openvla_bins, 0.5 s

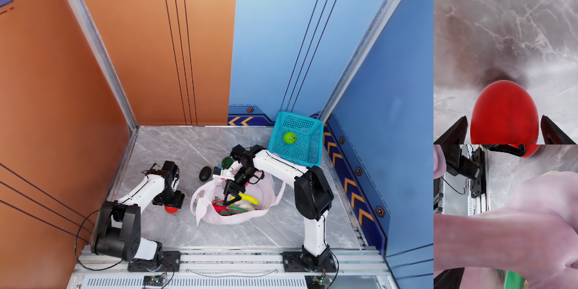R 40 223 819, -57 79 22, 7 -22 97, 95. L -206 272 877, -1 64 77, 99 12 -9, 82. Camera 905, 1 -63 -78

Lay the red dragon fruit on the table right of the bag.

109 147 148 124 133 101 255 128 102 99 129 128 128 223
